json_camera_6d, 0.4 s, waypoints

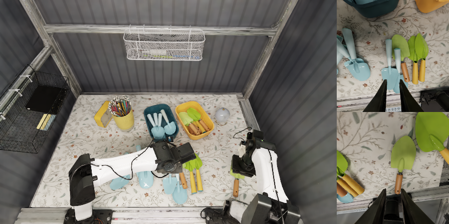R 317 272 795, -3 61 79, 96 23 -15, 33. L 13 244 784, 9 37 93, 100 -3 -9, 27. Camera 893, 0 -62 -79
{"right": {"position": [0.317, 0.272, 0.795], "rotation": [0.273, -0.759, 0.590, 0.962, 0.233, -0.146], "gripper": 0.033}, "left": {"position": [0.013, 0.244, 0.784], "rotation": [0.000, -0.929, 0.370, 0.996, -0.034, -0.085], "gripper": 0.027}}

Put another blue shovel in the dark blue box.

{"right": {"position": [0.327, 0.302, 0.782], "rotation": [0.320, -0.747, 0.582, 0.947, 0.256, -0.192], "gripper": 0.033}, "left": {"position": [0.005, 0.265, 0.817], "rotation": [-0.001, -0.919, 0.394, 1.000, 0.005, 0.014], "gripper": 0.027}}
